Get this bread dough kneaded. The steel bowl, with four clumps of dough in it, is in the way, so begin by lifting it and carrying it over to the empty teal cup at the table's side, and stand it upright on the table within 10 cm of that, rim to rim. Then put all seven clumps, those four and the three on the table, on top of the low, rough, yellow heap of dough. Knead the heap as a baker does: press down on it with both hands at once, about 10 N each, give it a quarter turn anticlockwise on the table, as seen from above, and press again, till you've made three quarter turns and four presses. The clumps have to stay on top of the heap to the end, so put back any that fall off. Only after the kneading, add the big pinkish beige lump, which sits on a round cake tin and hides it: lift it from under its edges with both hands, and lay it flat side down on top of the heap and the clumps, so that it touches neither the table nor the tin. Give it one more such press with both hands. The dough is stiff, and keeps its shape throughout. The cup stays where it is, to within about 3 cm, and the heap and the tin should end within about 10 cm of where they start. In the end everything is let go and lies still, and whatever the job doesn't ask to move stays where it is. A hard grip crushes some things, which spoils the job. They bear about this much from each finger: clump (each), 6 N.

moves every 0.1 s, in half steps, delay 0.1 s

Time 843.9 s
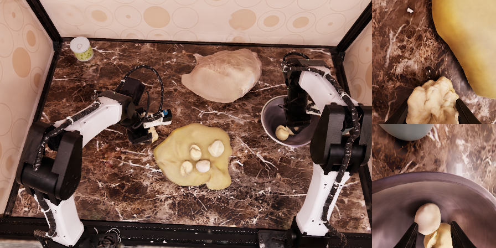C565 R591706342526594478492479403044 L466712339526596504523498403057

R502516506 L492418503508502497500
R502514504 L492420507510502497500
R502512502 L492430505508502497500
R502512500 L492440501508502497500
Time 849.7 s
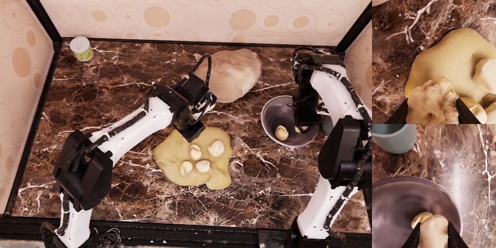C565 R591692335525594479491480402032 L505697336521597515566497425057

R492500505 L549500513508462503500
R496500504 L527512510508470503500
R498500504 L511510511508478503500
L505510516510484503500
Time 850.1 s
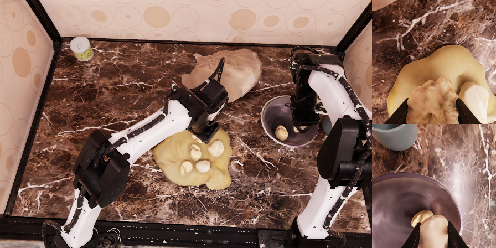C565 R590692336525594479492480402032 L513699335518597517577497436057

L503512516512490501500
L503514514512494501500
L501510512510496501500
L505502514512498501500
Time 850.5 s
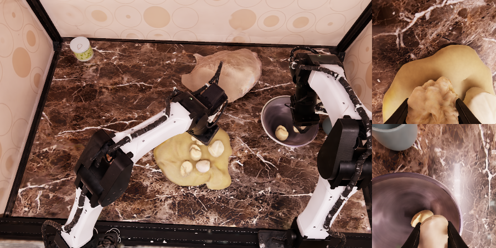C565 R590692336525594479492480402032 L512703335516597517580497440057

L505502516512498499500
L503508514512498501500
L501508514512498501500
L503500516512498501500
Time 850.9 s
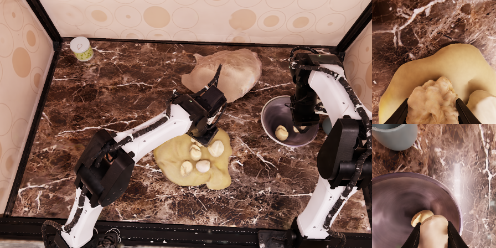C565 R590692336525594479492481402032 L512705335516597517580497440057

L505496516512498501500
L503494516512498501500
L503494516512498501500
L503494516512498501500
L503494516512498501500
L503494516512498501500
